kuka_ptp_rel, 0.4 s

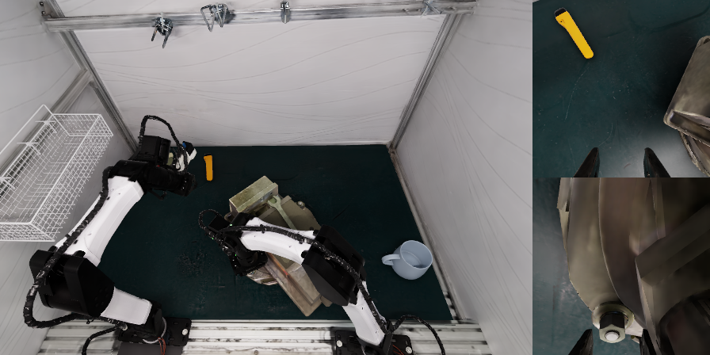R joints 63 120 95 -66 0 35, 179 44 47, -2 -3 -100, 47 -88 2, 37. L joints -6 85 81 -53 8 11, 373 245 219, 53 -19 -83, -34 -94 0, 36. Camera -118 -63 870, 63 8 -78, 8 -100 -4

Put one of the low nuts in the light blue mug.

R: PTP_REL {A1 0.03, A2 -0.25, A3 -0.86, A4 1.01, A5 0.13, A6 0.36}
R: GRIP(35.8)
L: GRIP(36.0)
